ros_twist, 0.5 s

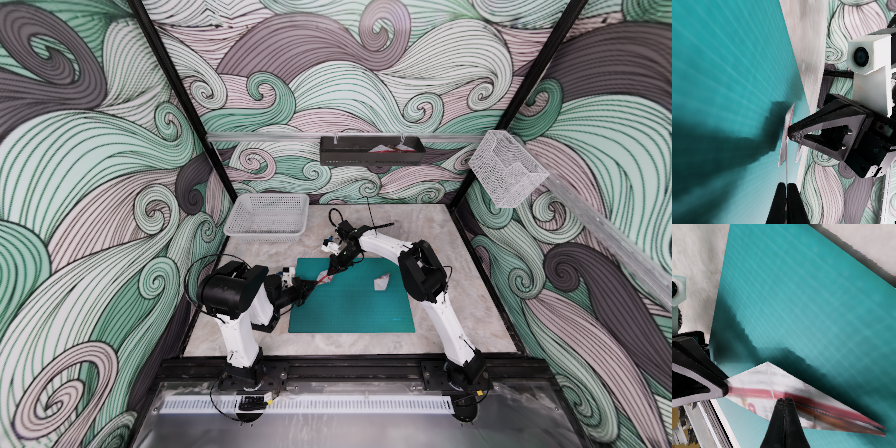R 336 83 28, -27 60 -75, 47 -60 -65, 0. L 286 138 38, 55 -77 -33, 22 -24 95, 1. Camera -58 59 800, 65 0 -76, 0 -100 0

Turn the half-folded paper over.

right_twist: {linear: {x: 0.090, y: -0.085, z: 0.055}, angular: {x: 0.00, y: -0.01, z: 0.00}}
right_gripper: {position: 0.000}
left_twist: {linear: {x: 0.008, y: -0.069, z: 0.062}, angular: {x: 0.05, y: -0.16, z: -0.05}}
left_gripper: {position: 0.000}
